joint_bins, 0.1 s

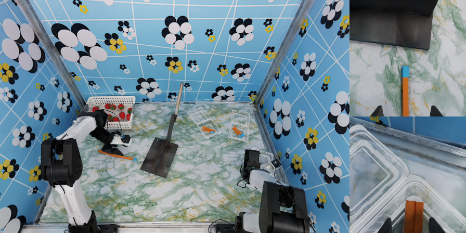R joints -12 80 26 -10 33 50, 235 -452 35, 23 -62 -75, -94 -34 -1, 38. L joints 1 115 88 -71 32 105, 346 222 99, -12 -53 -84, -98 20 1, 49. Camera -91 -39 909, 62 0 -78, 0 -100 -1

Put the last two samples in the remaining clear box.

128 120 134 106 128 130 106 128 128 128 128 128 128 136
